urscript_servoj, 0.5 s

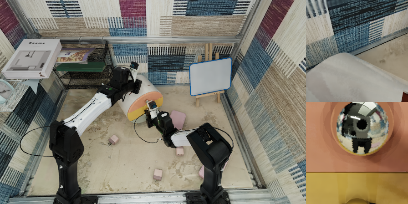R joints 33 106 47 48 3 0, 431 -34 134, 84 49 -22, 50 -86 0, 23. L joints -29 116 110 -20 -1 0, 532 14 269, 78 -43 -47, -48 -88 0, 21. Camera -112 -45 889, 63 -2 -78, -3 -100 0
servoj([0.5756, 1.8583, 0.8203, 0.8350, 0.0560, 0.0055]) # right
rq_move(188) # right
servoj([-0.5130, 2.0169, 1.9119, -0.3539, -0.0130, 0.0047]) # left
rq_move(194) # left

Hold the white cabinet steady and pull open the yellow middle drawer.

servoj([0.5881, 1.6147, 0.5008, 0.9089, 0.0683, 0.0071]) # right
rq_move(220) # right
servoj([-0.5141, 2.0122, 1.8801, -0.4029, -0.0138, 0.0053]) # left
rq_move(197) # left
